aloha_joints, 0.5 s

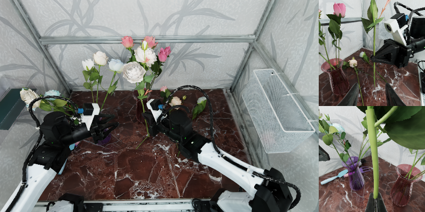R joints 43 73 54 12 -7 1, 304 6 313, 63 76 -13, 77 -64 -3, 3. L joints -11 52 50 -8 49 4, 254 120 344, 48 -87 -11, -87 -48 5, 41. Camera -114 -51 882, 63 -1 -78, -2 -100 0
[-0.194, 0.902, 0.870, -0.136, 0.855, 0.078, 0.43, 0.757, 1.273, 0.943, 0.210, -0.122, 0.013, 0.03]

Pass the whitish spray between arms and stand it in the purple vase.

[-0.196, 0.896, 0.878, -0.124, 0.855, 0.090, 0.44, 0.756, 1.257, 0.964, 0.245, -0.124, 0.014, 0.00]
